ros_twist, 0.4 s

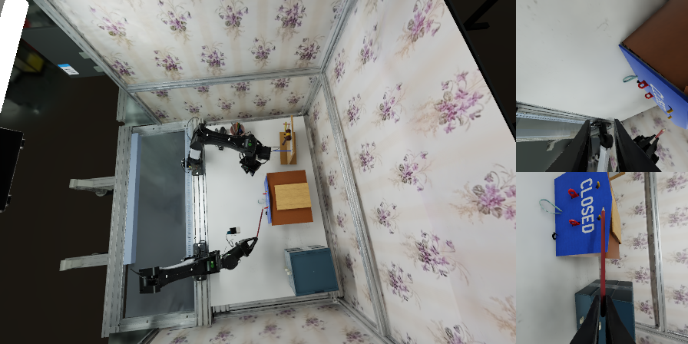R 327 -212 194, 84 45 -31, 37 -6 93, 6. L 336 140 175, -9 -40 -91, 76 -62 20, 29. Camera 352 -168 1279, 3 27 -96, 99 -11 0

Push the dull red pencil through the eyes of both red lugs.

right_twist: {linear: {x: 0.071, y: -0.066, z: -0.097}, angular: {x: 0.04, y: -0.09, z: 0.20}}
right_gripper: {position: 0.000}
left_twist: {linear: {x: 0.000, y: 0.000, z: 0.000}, angular: {x: 0.00, y: 0.00, z: 0.00}}
left_gripper: {position: 0.030}
